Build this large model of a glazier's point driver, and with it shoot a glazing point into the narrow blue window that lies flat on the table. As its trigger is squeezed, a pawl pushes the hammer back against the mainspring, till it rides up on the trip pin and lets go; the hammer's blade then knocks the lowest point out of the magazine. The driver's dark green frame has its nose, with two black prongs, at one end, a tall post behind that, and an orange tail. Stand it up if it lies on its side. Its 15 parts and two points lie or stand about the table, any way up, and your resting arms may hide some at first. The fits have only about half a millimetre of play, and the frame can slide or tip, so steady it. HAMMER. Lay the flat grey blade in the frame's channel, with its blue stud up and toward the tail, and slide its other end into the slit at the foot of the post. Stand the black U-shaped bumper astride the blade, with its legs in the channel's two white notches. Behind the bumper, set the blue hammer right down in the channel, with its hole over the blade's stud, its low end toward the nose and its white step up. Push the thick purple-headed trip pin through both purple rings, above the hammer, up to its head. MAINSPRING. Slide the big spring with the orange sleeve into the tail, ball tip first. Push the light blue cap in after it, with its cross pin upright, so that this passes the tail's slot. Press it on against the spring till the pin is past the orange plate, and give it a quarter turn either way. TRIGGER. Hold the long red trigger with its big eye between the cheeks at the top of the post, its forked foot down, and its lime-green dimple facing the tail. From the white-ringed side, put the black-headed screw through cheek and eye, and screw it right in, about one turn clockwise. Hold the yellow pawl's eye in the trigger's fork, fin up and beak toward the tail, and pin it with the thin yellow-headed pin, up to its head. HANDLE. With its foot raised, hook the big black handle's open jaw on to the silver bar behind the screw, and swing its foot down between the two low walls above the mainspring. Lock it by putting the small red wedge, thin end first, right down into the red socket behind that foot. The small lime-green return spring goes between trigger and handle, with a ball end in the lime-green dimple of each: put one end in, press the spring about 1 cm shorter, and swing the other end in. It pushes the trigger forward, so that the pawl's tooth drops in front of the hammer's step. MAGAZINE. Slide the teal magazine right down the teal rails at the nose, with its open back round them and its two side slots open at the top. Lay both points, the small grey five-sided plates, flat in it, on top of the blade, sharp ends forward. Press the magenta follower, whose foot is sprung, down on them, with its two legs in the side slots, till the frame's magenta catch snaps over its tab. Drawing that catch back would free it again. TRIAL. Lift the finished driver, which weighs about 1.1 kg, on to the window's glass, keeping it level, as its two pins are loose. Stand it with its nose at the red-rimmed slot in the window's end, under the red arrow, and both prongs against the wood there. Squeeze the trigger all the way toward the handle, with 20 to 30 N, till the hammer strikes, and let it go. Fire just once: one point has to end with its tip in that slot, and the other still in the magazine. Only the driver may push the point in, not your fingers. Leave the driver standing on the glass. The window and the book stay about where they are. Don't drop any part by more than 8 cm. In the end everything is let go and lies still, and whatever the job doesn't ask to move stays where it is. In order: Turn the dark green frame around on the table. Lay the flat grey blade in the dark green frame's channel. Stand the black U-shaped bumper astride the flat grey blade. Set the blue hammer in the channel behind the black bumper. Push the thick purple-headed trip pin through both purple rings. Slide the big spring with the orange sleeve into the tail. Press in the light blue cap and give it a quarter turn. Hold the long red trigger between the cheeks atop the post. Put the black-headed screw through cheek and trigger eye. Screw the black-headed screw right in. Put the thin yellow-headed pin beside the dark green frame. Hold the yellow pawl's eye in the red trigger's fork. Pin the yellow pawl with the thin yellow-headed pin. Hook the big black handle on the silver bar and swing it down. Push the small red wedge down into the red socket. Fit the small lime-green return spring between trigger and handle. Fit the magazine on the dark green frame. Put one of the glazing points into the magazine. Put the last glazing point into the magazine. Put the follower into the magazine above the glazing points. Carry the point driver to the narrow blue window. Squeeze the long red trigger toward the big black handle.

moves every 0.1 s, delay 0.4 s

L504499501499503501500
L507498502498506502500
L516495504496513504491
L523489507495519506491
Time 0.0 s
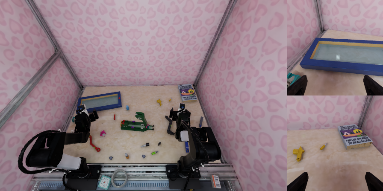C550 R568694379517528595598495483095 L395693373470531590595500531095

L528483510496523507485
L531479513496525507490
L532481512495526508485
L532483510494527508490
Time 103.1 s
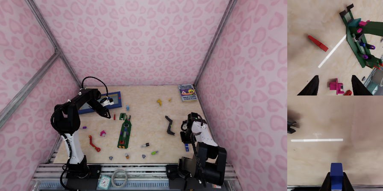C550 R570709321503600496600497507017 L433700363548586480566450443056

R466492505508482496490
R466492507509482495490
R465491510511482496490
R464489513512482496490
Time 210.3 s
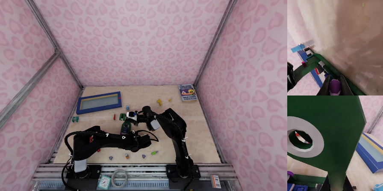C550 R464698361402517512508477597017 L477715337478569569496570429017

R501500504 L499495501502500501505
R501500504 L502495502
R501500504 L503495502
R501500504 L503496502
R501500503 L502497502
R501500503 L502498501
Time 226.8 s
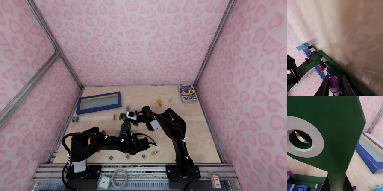C550 R464698361402516512508477597017 L474714336478564574487573433021

L519497502502500494500
L517496502502500494500
L514495501503500495500
L512494501503500495500
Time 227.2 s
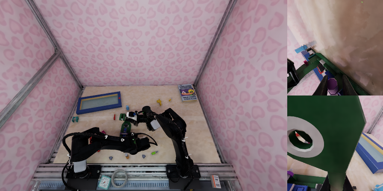C550 R464698361402516512508477597017 L476714336480566572488571431025

L511494501503500495500
L511494501503500495500
L510495501504500495500
L509495501504500496500
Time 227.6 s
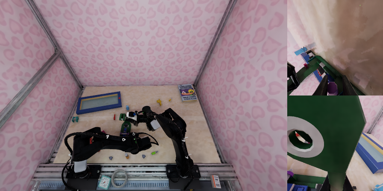C550 R464698361402516512508477597017 L478715336481567572488571430025

L505494505504499497500
L500493508504498498500
L498494507504498499500
L498494505503499500500
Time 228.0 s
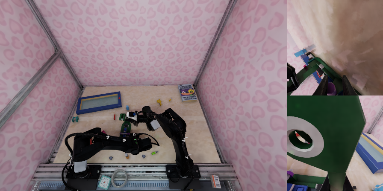C550 R464698361402516512508477597017 L481715334484568571489571430025

L497495505503499501500
L497495504
L497496503
L498497502
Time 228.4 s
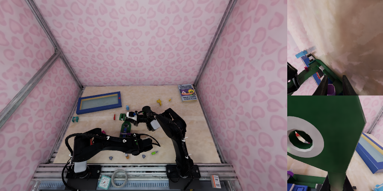C550 R464698361402516512508477597017 L482715335485568572491572431025

L499498501
hold
hold
hold
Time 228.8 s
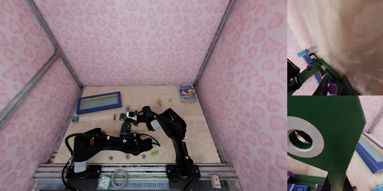C550 R464698361402516512508477597017 L481714335484566573491573432025

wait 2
L498499501500500500492
L497499502500499500493
L497499502500499499488
L497499501500500499492
L498499500500500499492
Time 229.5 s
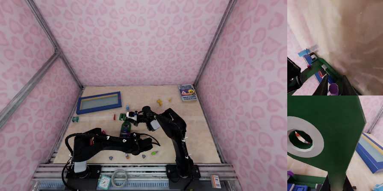C550 R464698361402516512508477597017 L481714336484566574491573433023

L498499500
L497499499500501499493
L495499499
L493499499
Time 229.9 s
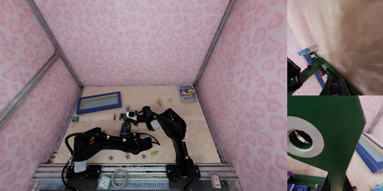C550 R464698361402516512508477597017 L481714336483566573491573432008

L492500499
L492500500
L492501500
L494501499
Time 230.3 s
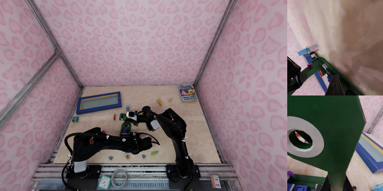C550 R464698361402516512508477597017 L480714336483566573492573433000

L495501499
L495502499
L495502498
L495502498
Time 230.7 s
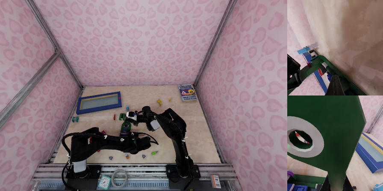C550 R464698361402517513509477597017 L479713337484566574493574433000

L495502498
L495502498
L495502498
L495502498498500503500
L495502498498500503500
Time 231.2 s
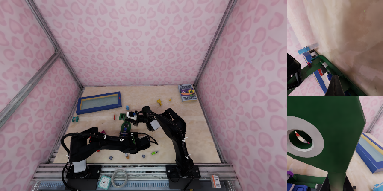C550 R464698361402517513509477597017 L479713337485565574493574433000

L496502499
L496502499
L497502499
L496502499
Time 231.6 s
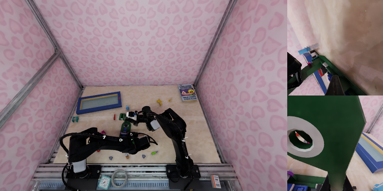C550 R464698361402517513509477597017 L479713337486566574493574433000

L497502499
L497502499
L497502499
L497501500
L497501500
L497501500
L497501500
L498501500
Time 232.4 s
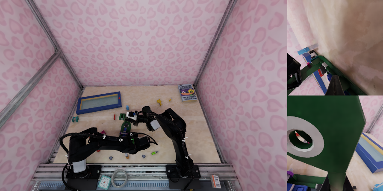C550 R464698361402517513509477597017 L478713336486566574492573432000

L498501500
L498501500
L498501500
L498501500
L498501500
L498501500
L498501500
R500500500500500500525 L498501500
R500500500500500500526 L498501500
R500499500500500500521
R500497500 L507499502502500496500
R500496500 L512499502503501494500
